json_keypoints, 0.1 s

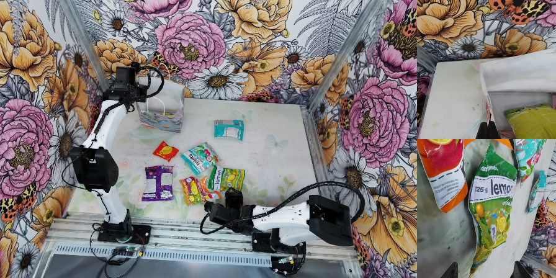R 168 -114 66, 80 7 -60, 59 8 80, 49. L 523 309 284, 78 9 -62, 0 -99 -14, 3. Camera -174 -12 980, 56 1 -83, 5 -100 3
{"right": {"points": [72.6, -122.5, 137.6, 148.2, -116.4, 38.5, 188.8, -110.8, 93.5]}, "left": {"points": [429.7, 298.1, 358.1, 523.4, 297.4, 282.3, 523.4, 320.4, 285.6]}}

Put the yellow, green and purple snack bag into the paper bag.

{"right": {"points": [81.5, -121.6, 107.6, 156.6, -116.1, 7.9, 197.7, -110.0, 63.3]}, "left": {"points": [429.6, 298.1, 357.9, 523.4, 299.0, 282.5, 523.4, 318.8, 285.4]}}
